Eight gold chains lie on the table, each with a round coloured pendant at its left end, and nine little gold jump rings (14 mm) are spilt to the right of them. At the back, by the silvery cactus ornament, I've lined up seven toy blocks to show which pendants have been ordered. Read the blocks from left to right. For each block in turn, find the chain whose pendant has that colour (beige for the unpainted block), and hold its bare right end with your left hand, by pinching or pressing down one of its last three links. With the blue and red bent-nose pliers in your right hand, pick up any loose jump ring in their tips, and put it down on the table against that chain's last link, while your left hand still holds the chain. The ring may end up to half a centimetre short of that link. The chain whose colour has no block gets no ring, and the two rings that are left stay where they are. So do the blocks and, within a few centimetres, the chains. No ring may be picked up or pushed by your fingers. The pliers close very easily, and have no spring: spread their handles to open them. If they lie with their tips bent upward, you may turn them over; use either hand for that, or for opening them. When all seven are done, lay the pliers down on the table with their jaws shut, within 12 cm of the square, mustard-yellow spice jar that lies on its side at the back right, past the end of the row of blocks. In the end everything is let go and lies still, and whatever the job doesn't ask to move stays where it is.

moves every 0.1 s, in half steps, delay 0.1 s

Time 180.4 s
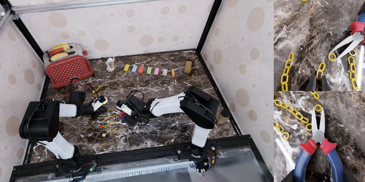C556 R483712349453585525547500588065 L450714362568565535546500411009

R485494508502502504490
R485500508
R485500508
R485498508
R485498508
R485498508
R485498508
R485498508
R487498507
R491496505
R494496503
R496496503
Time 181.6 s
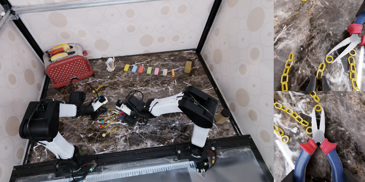C556 R481713349452584525547500588065 L450714362568565535546500411009

R496496503
R498496502
R498496502
R500496502
R500496502
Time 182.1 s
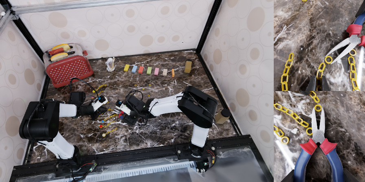C556 R481713349452584525547500588065 L450714362568565535546500411009

R500496502
R500496502
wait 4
R500496502500500500514
R500498502500500500513
R498496502500500500511
hold
R498498502
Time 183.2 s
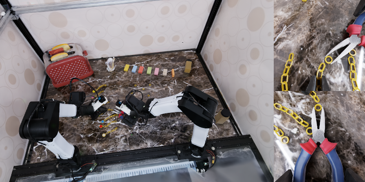C556 R481713349453584525547500588077 L450714362568565535546500411009

hold
R494464503505500509500
R487428508510500519500
R485424508510500519490
R485432508510500517490
R491462505505500511460
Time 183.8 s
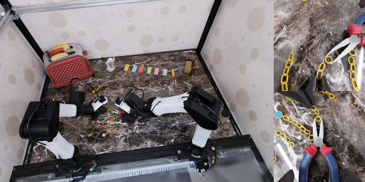C556 R480705350448580528547500588070 L450714362568565535546500411009

R496482503503500504460
R500504500500500500460
R502522498498500496479
R506542497495500489490
R511562495492500485500
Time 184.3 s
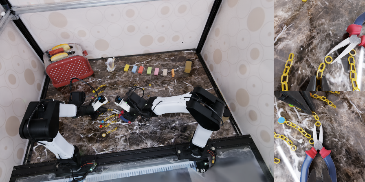C556 R479704351447580529547500588009 L450714362568565535546500411009

R511562493492500485500
R509550495493500489500
R506530497497500494510
R504522498497498496510
R502514498498498498516
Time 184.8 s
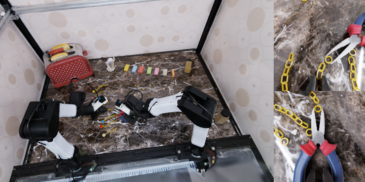C556 R481713350453585525547500588015 L450714362568565535546500411009

R502512498498498498511
R500506498500498500515
R498500500500498500509
R498498500500498502505
R498494500
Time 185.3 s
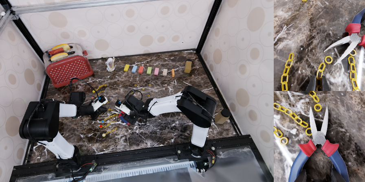C556 R481713350453585525547500588037 L450714362568565535546500411009

R494464503505498509493
R487434508510496517493
R490424515512492520500
R493426521512488518500
R503454527509482509511
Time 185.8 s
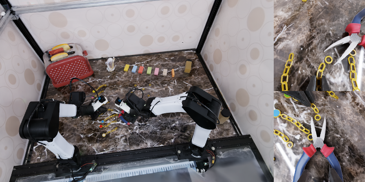C556 R480706351449581528547499588031 L450714362568565535546500411009

R509476529508476503511
R513494524504472497506
R512506520503470494500
R507522505497474492500
R505538495493480491500
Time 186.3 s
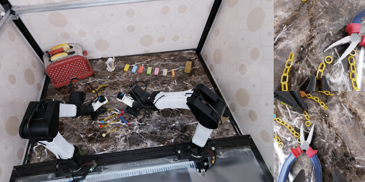C556 R482703358446580526539496592041 L450714362568565535546500411009

R506550487491484489500
R506542487493488491500
R505532491493490493500
R505526493495492495500
R505528493495492495500
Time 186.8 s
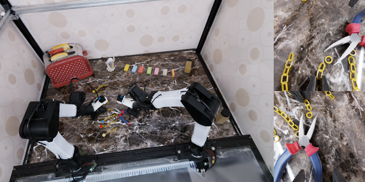C556 R483708357449583521534497594041 L450714362568565535546500411009

R505528495495494495500
R505524495495494495500
R505522495494494497500
R505522495494494497500
R503518494494494497500
